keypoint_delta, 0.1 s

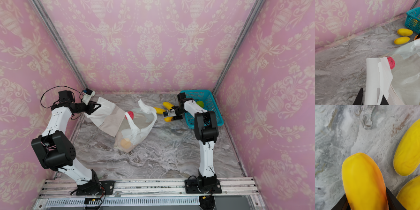R 107 843 567, -44 89 14, -24 -27 93, 47. L -386 660 540, 56 55 62, 79 -12 -60, 17. Camera 880, 0 77 63, 100 0 0

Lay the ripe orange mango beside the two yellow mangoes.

R495494505490495519492488506 L500500500496501503504500497
